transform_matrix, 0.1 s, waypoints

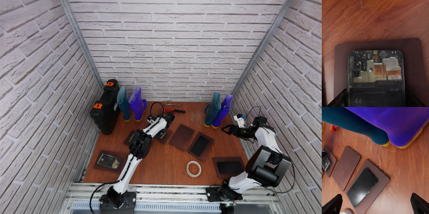R 335 -409 161, 54 43 -72, 0 -86 -51, 93. L 455 86 23, 33 42 -85, 77 -64 -1, 73. Camera -78 74 936, 64 -4 -77, -6 -100 1
right matrix: 0.843 -0.001 0.538 0.335 -0.277 -0.859 0.431 -0.409 0.461 -0.512 -0.724 0.161; gripper: 0.093
left matrix: 0.549 0.767 0.333 0.455 0.644 -0.642 0.416 0.086 0.533 -0.014 -0.846 0.023; gripper: 0.073

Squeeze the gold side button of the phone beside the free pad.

right matrix: 0.846 0.002 0.533 0.335 -0.272 -0.858 0.436 -0.409 0.458 -0.514 -0.725 0.161; gripper: 0.094
left matrix: 0.543 0.768 0.339 0.458 0.647 -0.640 0.415 0.086 0.535 -0.006 -0.845 0.025; gripper: 0.094
